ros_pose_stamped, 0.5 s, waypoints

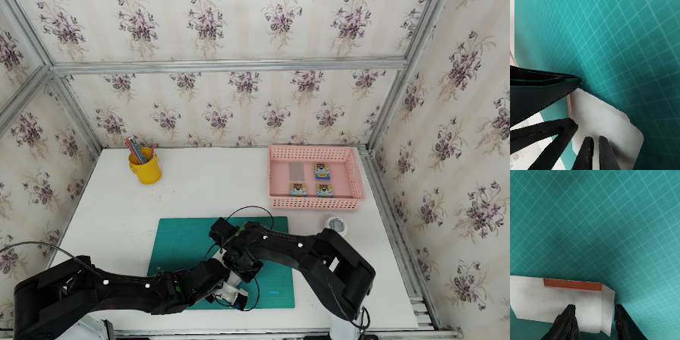R 209 -36 26, 7 9 -99, -64 -76 -11, 34. L 206 10 19, 54 -42 -73, -58 44 -69, 4. Camera -115 -77 881, 64 0 -76, -1 -100 0
right_pose: {position: {x: 0.2091, y: -0.0356, z: 0.0265}, orientation: {x: -0.938, y: 0.343, z: -0.020, w: 0.053}}
right_gripper: {position: 0.0344}
left_pose: {position: {x: 0.2058, y: 0.0095, z: 0.0190}, orientation: {x: -0.415, y: 0.832, z: -0.332, w: 0.160}}
left_gripper: {position: 0.0036}

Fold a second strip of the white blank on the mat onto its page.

right_pose: {position: {x: 0.2233, y: -0.0198, z: 0.0445}, orientation: {x: -0.937, y: 0.343, z: -0.026, w: 0.069}}
right_gripper: {position: 0.0264}
left_pose: {position: {x: 0.2058, y: 0.0115, z: 0.0170}, orientation: {x: -0.410, y: 0.837, z: -0.326, w: 0.157}}
left_gripper: {position: 0.0034}
